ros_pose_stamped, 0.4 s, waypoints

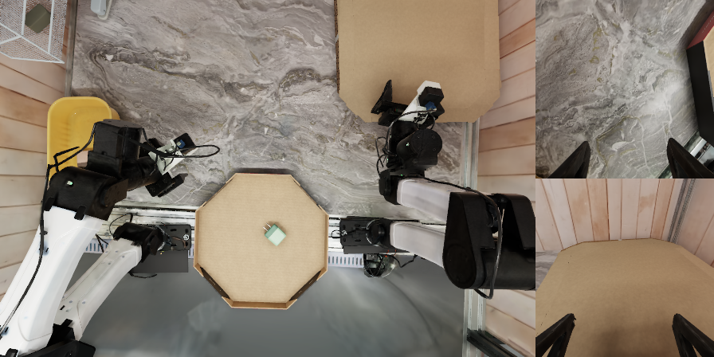R 355 -352 107, 96 -23 -17, -23 -97 3, 93. L 193 212 102, 21 -28 -94, -86 -52 -4, 69. Camera 139 -13 739, 2 0 -100, -3 -100 0
right_pose: {position: {x: 0.3552, y: -0.3523, z: 0.1074}, orientation: {x: 0.760, y: -0.077, z: 0.639, w: 0.084}}
right_gripper: {position: 0.0932}
left_pose: {position: {x: 0.1928, y: 0.2118, z: 0.1023}, orientation: {x: 0.855, y: -0.487, z: 0.161, w: 0.070}}
left_gripper: {position: 0.0686}

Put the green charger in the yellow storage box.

right_pose: {position: {x: 0.3552, y: -0.3524, z: 0.1074}, orientation: {x: 0.760, y: -0.077, z: 0.640, w: 0.084}}
left_pose: {position: {x: 0.1224, y: 0.1024, z: 0.0909}, orientation: {x: 0.711, y: -0.683, z: 0.131, w: 0.107}}
left_gripper: {position: 0.0702}
